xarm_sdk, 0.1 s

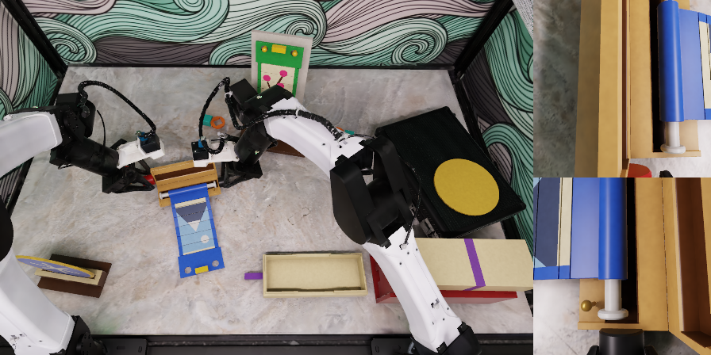R 365 78 33, -24 50 -83, 96 25 -13, 24. L 354 249 53, 6 -55 -83, -96 -25 9, 40. Camera 11 -5 708, 47 -1 -88, 0 -100 1
right.set_servo_cartesian([365.3, 77.5, 32.5, -171.0, -33.0, 99.4])
right.set_gripper_position(214)
left.set_servo_cartesian([354.0, 249.2, 52.9, 173.5, -33.3, -71.8])
left.set_gripper_position(356)

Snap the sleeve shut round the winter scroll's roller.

right.set_servo_cartesian([363.2, 80.1, 32.7, -171.2, -33.3, 99.5])
right.set_gripper_position(0)
left.set_servo_cartesian([342.3, 249.9, 57.8, 159.1, -32.0, -64.1])
left.set_gripper_position(366)
